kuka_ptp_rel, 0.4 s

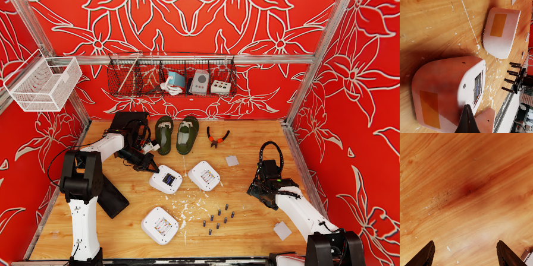R joints 6 73 41 -38 6 37, 265 -297 73, 35 -7 -94, -51 -85 -12, 71. L joints -6 127 96 -65 45 18, 386 144 66, -14 -70 -70, -30 -64 71, 0. Camera -110 -45 873, 67 0 -75, 0 -100 0

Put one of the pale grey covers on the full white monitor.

R: PTP_REL {A1 -14.68, A2 -3.34, A3 -3.66, A4 3.22, A5 -2.48, A6 -13.73}
R: GRIP(72.5)
